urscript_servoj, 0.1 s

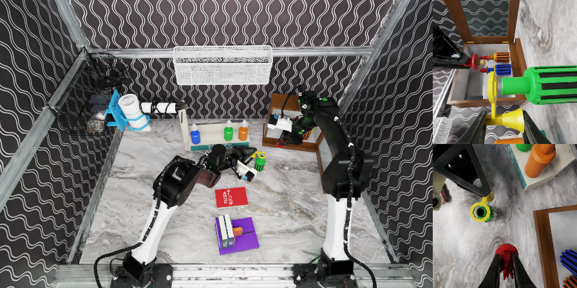R joints 3 129 130 -81 -24 -67, 469 -212 163, 13 42 -90, 95 -30 0, 15. L joints -33 139 78 56 33 93, 461 -100 90, 42 -91 -8, -3 8 -100, 41. Camera -122 51 888, 62 1 -78, 0 -100 -1
servoj([0.0460, 2.2601, 2.2675, -1.4061, -0.4257, -1.1776]) # right
rq_move(215) # right
servoj([-0.5831, 2.4290, 1.3679, 0.9786, 0.5677, 1.6169]) # left
rq_move(144) # left

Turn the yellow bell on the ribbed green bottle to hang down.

rq_move(255) # right
servoj([-0.5824, 2.4273, 1.3614, 0.9756, 0.5684, 1.6190]) # left
rq_move(159) # left
